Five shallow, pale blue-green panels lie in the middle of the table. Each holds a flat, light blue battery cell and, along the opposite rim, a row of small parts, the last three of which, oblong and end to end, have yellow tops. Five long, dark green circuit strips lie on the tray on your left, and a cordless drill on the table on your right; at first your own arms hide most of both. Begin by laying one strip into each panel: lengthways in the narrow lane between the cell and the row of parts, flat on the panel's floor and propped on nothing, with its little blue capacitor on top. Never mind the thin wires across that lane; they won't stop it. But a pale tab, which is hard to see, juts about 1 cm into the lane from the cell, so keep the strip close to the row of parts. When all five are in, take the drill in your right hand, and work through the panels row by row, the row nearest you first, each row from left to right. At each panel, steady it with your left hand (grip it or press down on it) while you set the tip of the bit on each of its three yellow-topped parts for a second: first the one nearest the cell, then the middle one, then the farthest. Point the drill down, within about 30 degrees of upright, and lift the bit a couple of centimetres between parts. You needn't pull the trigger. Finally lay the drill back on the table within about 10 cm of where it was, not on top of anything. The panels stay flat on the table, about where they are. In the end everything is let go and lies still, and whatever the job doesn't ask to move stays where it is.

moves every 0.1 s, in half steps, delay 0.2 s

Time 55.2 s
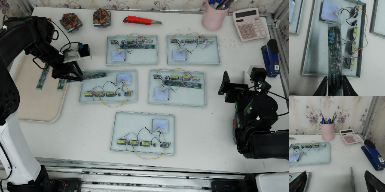C565 R575646343512514598599499488095 L439662347551585489515478404023

L529496492500516498493
L526498496500514500493
L524498498502512500490
L522496500502510500490
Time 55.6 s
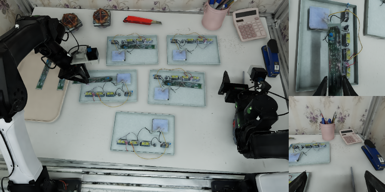C565 R575646343512514598599499488095 L444664345551584482505476403023

L520496501502510500490
L520498501502510500504
L518498501502508500500
L514494503502506500490
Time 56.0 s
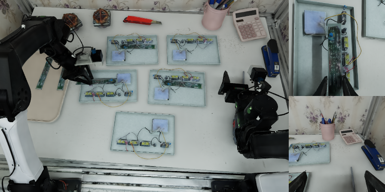C565 R575646343512514598599499488095 L447665345550584479501476403023

L508492503
L504492506
L504492504
L504492506
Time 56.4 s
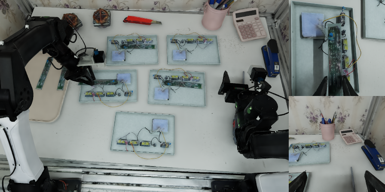C565 R575646343512514598599499488095 L449665344550584478500475403023

L504492504
L504494502
hold
L500500498498502500504
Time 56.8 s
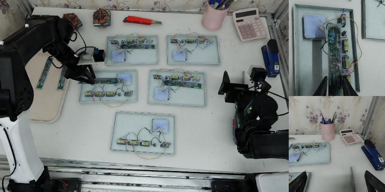C565 R575646343512514598599499488095 L449664345550584479499477403023

L500500498500500500490
L498500500500500500493
L498500498500500500493
L498500498500500500493
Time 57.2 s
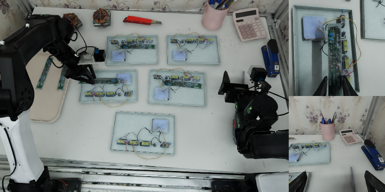C565 R575646343512514598599499488095 L449664345549584478498476403023

L504510494
L509518489500498502490
L511526487
L512526493
L506522504506498502504
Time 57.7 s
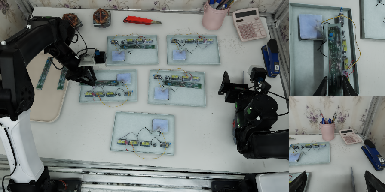C565 R575646343512514598599499488095 L450666343549584476497474403023

L503520510508496501490
L501518510506496502493
L501518508504496502493
L501518508504496502493
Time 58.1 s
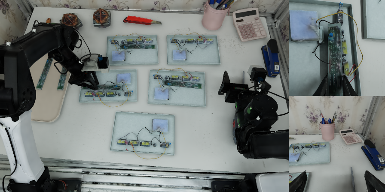C565 R575646343512514598599499488095 L451670342549584476497475403023

L500518506
L500520498
L500520494
L500516494
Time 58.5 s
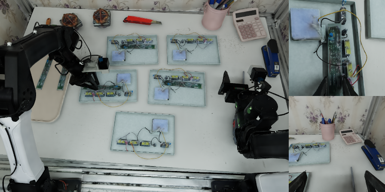C565 R575646343512514598599499488095 L451672343549584478497476403023

L500508500
L500504506
L500502504
L500502504
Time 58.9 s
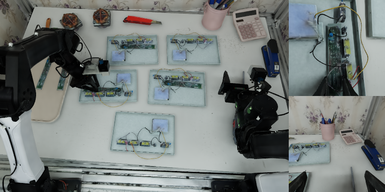C565 R575646343512514598599499488095 L451674341549584478497476403023

hold
hold
hold
hold
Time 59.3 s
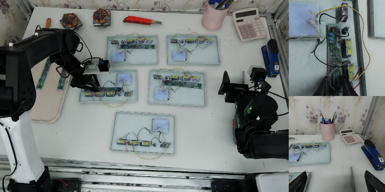C565 R575646343512514598599499488095 L451674342549585478498476403023

hold
L500498500500500500514
L500498500500500500507
hold
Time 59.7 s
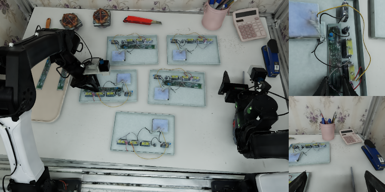C565 R575646343512514598599499488095 L451674342549585478499476403024

hold
hold
hold
hold
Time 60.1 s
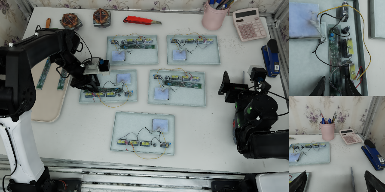C565 R575646343512514598599499488095 L451674342549585479499476403030

L500488502
L500476506
L501452510
L501432516
L481420519502498498500
L461418515500494498500
L450438508500478498500
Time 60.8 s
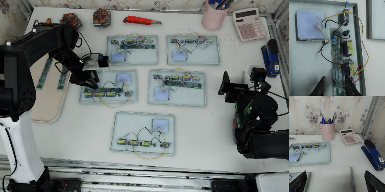C565 R575646343512514598599499488095 L451669345549585480499477403030

L442456508502462500500
L446472508506452500500
L457482515508448499500
L462486527512444499500
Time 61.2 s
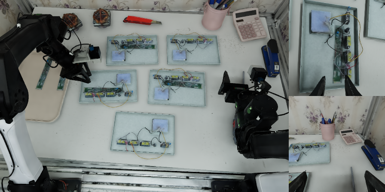C565 R575646343512514598599499488095 L445662346550585485509477403030

L464488535514442499500
L463486539516440499500
L463484541518440499500
L461484543518440501500
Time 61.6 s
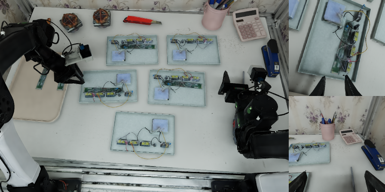C565 R575646343512514598599499488095 L439662345550587499534479409030

L459484543518440501500
L457486543518438503500
L455486543518438505500
L453486544517438507500
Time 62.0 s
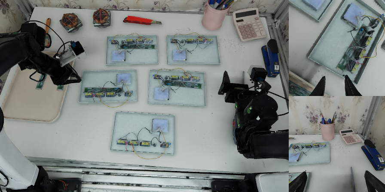C565 R575646343512514598599499488095 L435662347547587516559483421030

L449486546517438509500
L447488546517438509500
L445490542517436509500
L443490542517436509500
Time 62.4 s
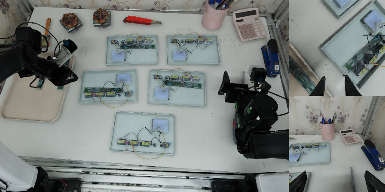C565 R575646343512514598599499488095 L431662349537588530579487440030

L443490542517436511500
L441490544517436511500
L445490542517440511500
L457488537517454509500
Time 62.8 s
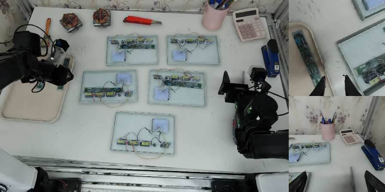C565 R575646343512514598599499488095 L425665351523589540593492464030

L462486535515466507500
L466486533515474507500
L468488530515480507500
L470492528512482505500
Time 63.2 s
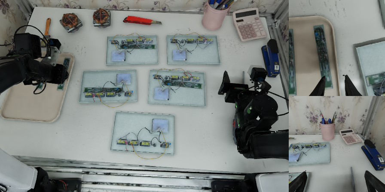C565 R575646343512514598599499488095 L419666354510589545599496485030

L472496524510484505500
L472500524508484505500
L472502522508486505500
L475502520508488503500
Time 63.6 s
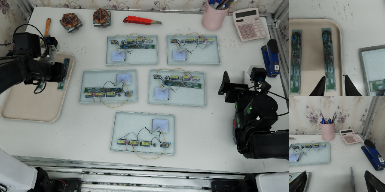C565 R575646343512514598599499488095 L417665355506588547600498492030

L479504518506490504500
L481504515506492502500
L483504515506494502500
L483504515506496502500
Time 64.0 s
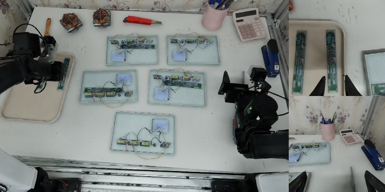C565 R575646343512514598599499488095 L416665356503587548600499495030

L485504511504496502500
L491502509
L494498504
hold
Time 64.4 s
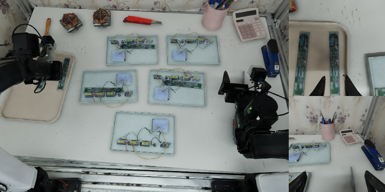C565 R575646343512514598599499488095 L414666358502587550600500497030

hold
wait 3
L500512502500500500506
L500524502500500502506
L498536502
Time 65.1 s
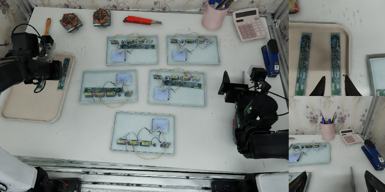C565 R575646343512514598599499488095 L413666358501586551600500497031

L500542500
L500528504
L500520506
L501514508
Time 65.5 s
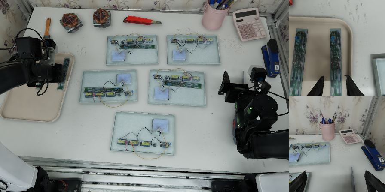C565 R575646343512514598599499488095 L413671358501587549600500497035

L500518506
L502516502
L502516498
L502514496498500500500
